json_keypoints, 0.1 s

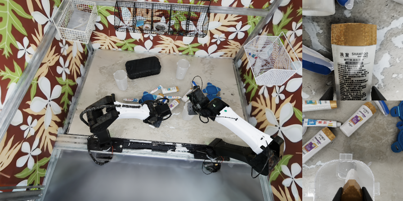R 219 -181 149, 49 1 -87, 12 -99 6, 25. L 164 36 20, 20 -9 -98, -35 -94 1, 46. Camera -178 43 944, 47 2 -88, 7 -100 2
{"right": {"points": [160.1, -181.9, 253.5, 216.1, -159.2, 147.5, 221.5, -203.4, 150.2]}, "left": {"points": [140.0, 45.9, 137.6, 152.3, 4.4, 20.8, 175.7, 66.6, 20.1]}}

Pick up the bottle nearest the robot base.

{"right": {"points": [161.8, -180.1, 239.4, 221.0, -159.3, 135.1, 225.4, -199.1, 137.4]}, "left": {"points": [138.7, 49.1, 138.8, 151.4, 13.5, 21.3, 172.3, 66.9, 21.4]}}
